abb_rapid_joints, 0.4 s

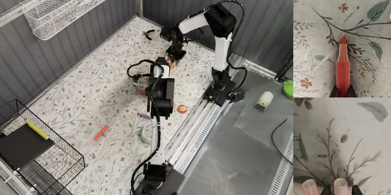R joints -5 103 58 -47 0 86, 288 -325 18, -3 0 -100, -100 0 3, 25. L joints -58 131 98 -53 -19 -75, 285 -48 16, 32 11 -94, 29 -96 -2, 14. Camera -95 497 998, 32 -44 -84, -81 -59 0
T_ROB_R: MoveAbsJ [-4.6,103.2,58.4,-46.5,0.5,86.1], vmax, fine, tool0;
T_ROB_R: g_MoveTo 24.7;
T_ROB_L: MoveAbsJ [-58.0,130.9,98.1,-52.5,-19.4,-74.5], vmax, fine, tool0;
T_ROB_L: g_MoveTo 13.8;

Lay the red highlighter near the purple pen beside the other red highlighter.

T_ROB_R: MoveAbsJ [-2.2,97.6,68.2,-60.5,0.7,73.0], vmax, fine, tool0;
T_ROB_R: g_MoveTo 38.6;
T_ROB_L: MoveAbsJ [-57.0,118.5,96.3,-54.9,-16.0,-62.7], vmax, fine, tool0;
T_ROB_L: g_MoveTo 0.0;
